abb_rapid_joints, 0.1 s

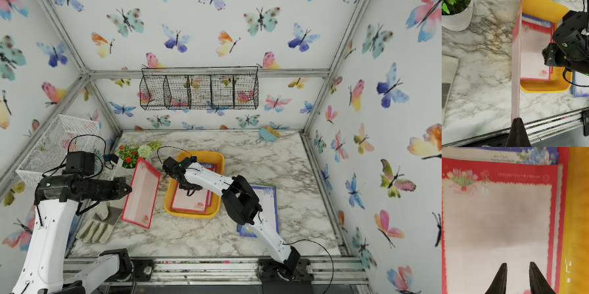R joints 54 138 122 -68 20 56, 337 57 68, 34 -11 -93, -9 -99 9, 27. L joints 6 61 74 -79 23 0, 209 263 270, 42 -33 -85, -6 -94 34, 1. Camera -120 -65 901, 63 0 -77, -1 -100 -1
T_ROB_R: MoveAbsJ [54.1,138.1,122.0,-67.7,20.4,56.3], vmax, fine, tool0;
T_ROB_R: g_MoveTo 27.1;
T_ROB_L: MoveAbsJ [6.2,61.1,74.5,-79.5,22.5,0.2], vmax, fine, tool0;
T_ROB_L: g_MoveTo 0.5;

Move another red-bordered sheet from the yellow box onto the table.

T_ROB_R: MoveAbsJ [54.2,138.9,119.8,-63.8,21.1,57.4], vmax, fine, tool0;
T_ROB_R: g_MoveTo 26.2;
T_ROB_L: g_MoveTo 0.0;
